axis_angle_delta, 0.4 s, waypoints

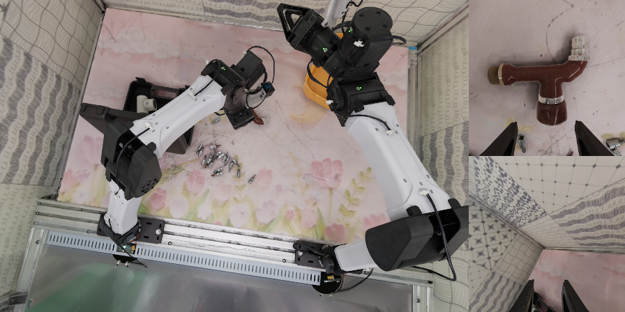R 530 -54 319, 71 69 -12, 42 -56 -72, 27. L 387 21 59, 6 -16 -98, -81 -58 4, 61. Camera 140 3 738, 17 2 -99, 14 -99 0

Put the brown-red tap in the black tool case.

right position: 0.0 0.0 0.0; gripper: 2.7
left position: 0.1 -0.6 1.6; rotation: -0.27 -0.87 0.42 3.8; gripper: 6.2
